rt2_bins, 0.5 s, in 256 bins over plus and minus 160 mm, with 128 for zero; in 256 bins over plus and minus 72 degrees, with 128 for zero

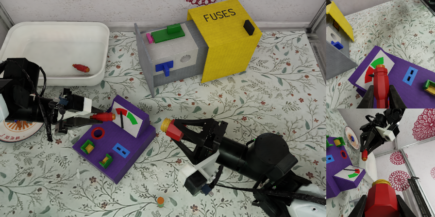R 235 -32 210, 45 89 -2, 29 -13 95, 38. L 301 165 156, 11 -86 -49, -97 3 -26, 21. Camera 15 5 708, 49 -1 -87, -1 -100 0

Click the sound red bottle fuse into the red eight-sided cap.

0 128 128 128 128 128 128 255 124 89 145 128 119 105 255
